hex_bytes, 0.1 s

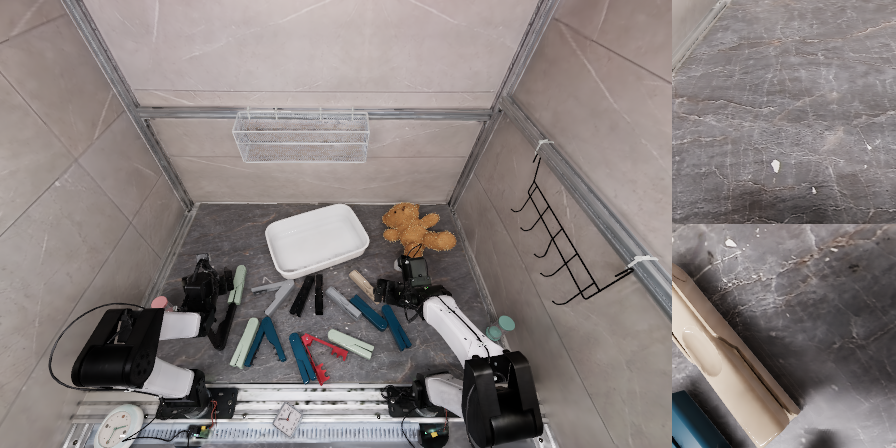R 176 811 398, -25 85 46, 95 30 -5, 91. L -413 817 471, -31 43 85, 95 13 28, 91. Camera 884, 1 76 65, 100 -1 0

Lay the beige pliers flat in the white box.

8008008008008008006ED800800800800800800000
